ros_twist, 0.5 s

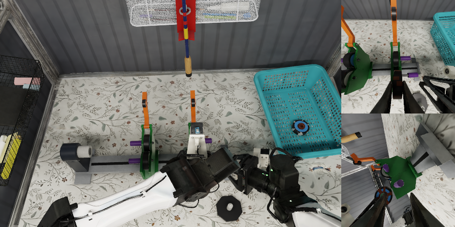R 295 -117 120, 55 75 -35, -44 -10 -89, 47. L 298 -27 190, 70 -3 -71, -3 -100 1, 18. Camera -16 -7 924, 53 7 -85, 2 -100 -7

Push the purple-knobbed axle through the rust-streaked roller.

right_twist: {linear: {x: 0.001, y: 0.000, z: 0.000}, angular: {x: 0.01, y: 0.02, z: -0.01}}
right_gripper: {position: 0.040}
left_twist: {linear: {x: 0.000, y: 0.001, z: -0.001}, angular: {x: 0.00, y: 0.00, z: 0.00}}
left_gripper: {position: 0.015}
